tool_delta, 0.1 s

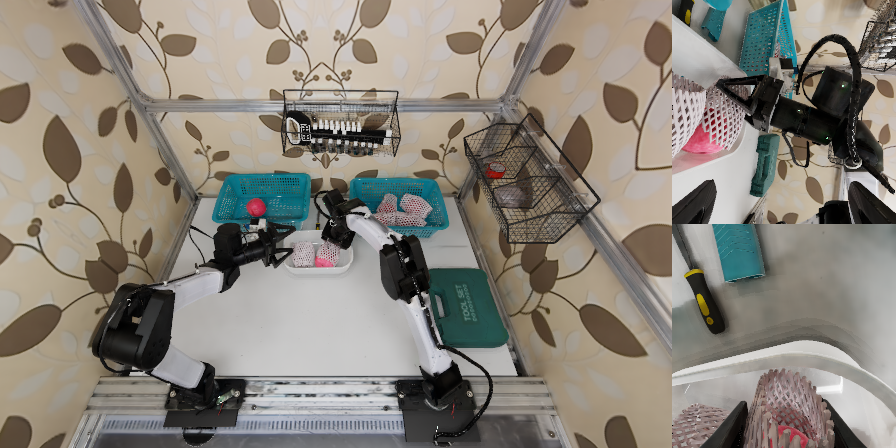R -12 835 590, -21 96 21, 91 27 -32, 50. L -141 698 501, 84 22 49, 18 -97 13, 93. Camera 890, 0 78 63, 100 1 0

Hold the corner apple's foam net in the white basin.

R500499487507487507489 L500500500500500500501
